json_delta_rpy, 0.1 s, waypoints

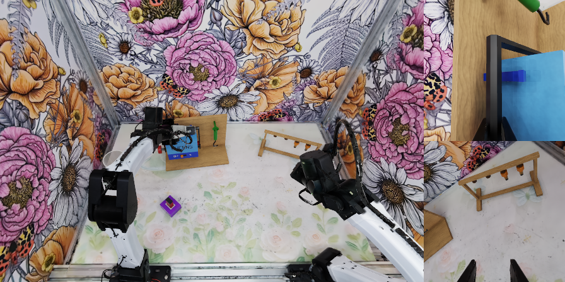R 274 -244 258, 78 -12 -61, -41 -84 -36, 31. L 508 195 202, 70 -41 -59, -67 -9 -74, 13. Camera -134 67 880, 65 -1 -76, -1 -100 0

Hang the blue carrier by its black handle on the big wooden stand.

{"right": {"position": {"x": 0.0, "y": 0.0, "z": -0.1}, "rotation": {"roll": -0.2, "pitch": 0.0, "yaw": 0.1}}, "left": {"position": {"x": -0.2, "y": 0.2, "z": -9.1}, "rotation": {"roll": 0.1, "pitch": 0.5, "yaw": -0.2}, "grip": 0.00}}
